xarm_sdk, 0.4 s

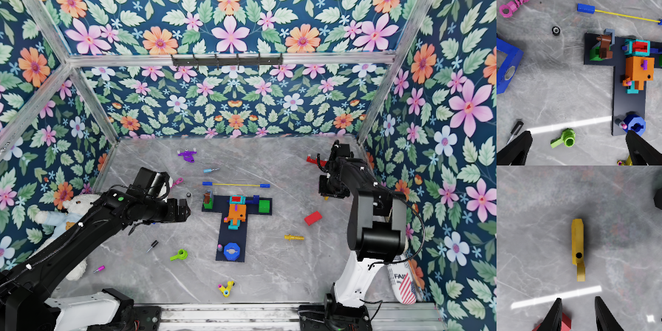R 394 -355 67, 26 -4 -97, -18 -98 0, 32. L 271 174 154, 38 -24 -89, -6 -97 23, 91. Camera -119 -67 883, 62 1 -78, 0 -100 -1
right.set_servo_cartesian([393.7, -354.5, 66.8, -179.8, -15.0, -10.6])
right.set_gripper_position(288)
left.set_servo_cartesian([271.0, 174.0, 153.9, 165.4, -22.6, 2.3])
left.set_gripper_position(834)

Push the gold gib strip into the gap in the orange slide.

right.set_servo_cartesian([393.8, -354.5, 66.9, -179.8, -15.0, -10.5])
right.set_gripper_position(292)
left.set_servo_cartesian([256.9, 218.5, 173.5, 159.2, -26.5, 1.9])
left.set_gripper_position(841)
